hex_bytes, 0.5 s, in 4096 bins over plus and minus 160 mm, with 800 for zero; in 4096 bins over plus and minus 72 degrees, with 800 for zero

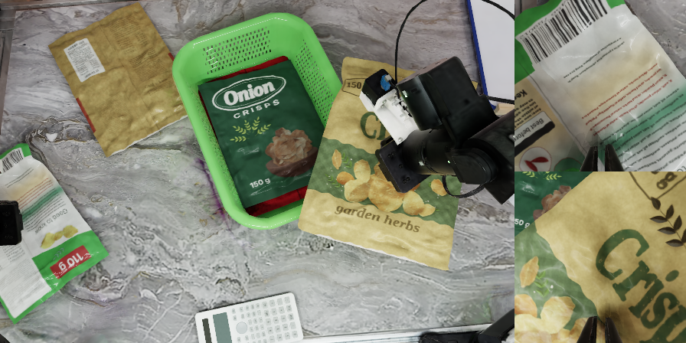R 182 649 261, -23 91 34, 82 0 57, 5. L -438 807 213, -2 89 45, 100 0 4, 5. Camera 835, -1 94 34, 100 1 0

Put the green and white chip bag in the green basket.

CDF624AF49087FE5DEFFF9709FE6927B385388EFFF
